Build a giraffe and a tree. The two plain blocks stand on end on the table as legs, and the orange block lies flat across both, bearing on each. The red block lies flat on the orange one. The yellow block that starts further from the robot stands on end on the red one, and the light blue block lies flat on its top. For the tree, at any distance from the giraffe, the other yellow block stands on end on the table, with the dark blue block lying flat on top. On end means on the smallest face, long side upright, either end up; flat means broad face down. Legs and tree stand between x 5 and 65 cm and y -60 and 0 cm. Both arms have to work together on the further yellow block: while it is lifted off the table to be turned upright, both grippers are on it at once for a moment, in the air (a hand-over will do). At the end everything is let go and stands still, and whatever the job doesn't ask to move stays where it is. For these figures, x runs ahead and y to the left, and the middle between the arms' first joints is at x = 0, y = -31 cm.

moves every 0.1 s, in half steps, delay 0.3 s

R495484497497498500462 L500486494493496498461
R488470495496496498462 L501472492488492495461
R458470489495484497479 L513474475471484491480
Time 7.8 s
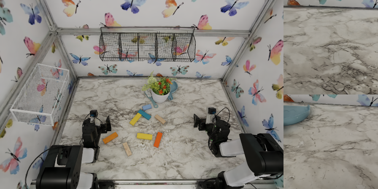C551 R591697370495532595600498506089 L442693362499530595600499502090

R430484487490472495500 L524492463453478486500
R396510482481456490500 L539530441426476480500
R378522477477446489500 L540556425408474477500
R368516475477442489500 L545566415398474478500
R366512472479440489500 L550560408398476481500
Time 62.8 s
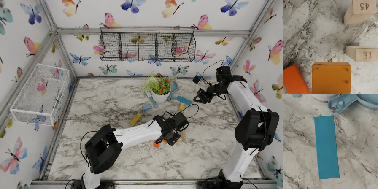C551 R580679388455584531558501582055 L544694335531591527568499427028

R499504499 L518498511501496501490
R499504499 L505492512
R499504499 L502484511
R499504499 L505480512
R499504499 L505478512
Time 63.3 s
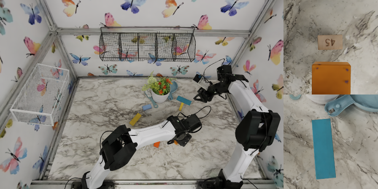C551 R581678389455583532558499582055 L554696335529592527570499428028

L505478512
L505480512
L504484510
L499492508
L497498505
L499500501
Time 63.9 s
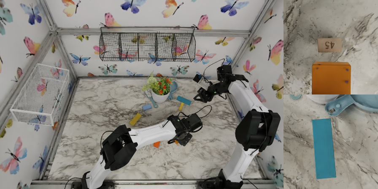C551 R581678388455583532558499582055 L555694336529592528570499428028

hold
hold
hold
L510508515
L521512530
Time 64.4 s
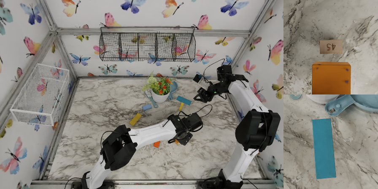C551 R581678388455583532557499582055 L555694336529591528570500429028

L523516533
L517518531
L507516520499500499490
L508514515
L505514509
L504516507
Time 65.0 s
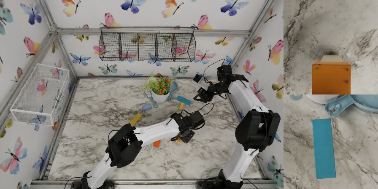C551 R581678388455583532557499582055 L559696340529591529571500430028

L504516507
L501518504
L497522503
L493524501499502501490
L494520502
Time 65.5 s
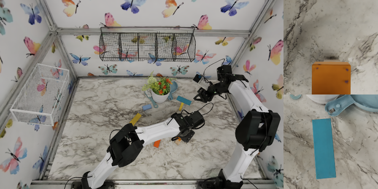C551 R581678388455583532557499582055 L560698341529591529571500430028

L496516501
L496514501
L496514501
L494514502
L494514502
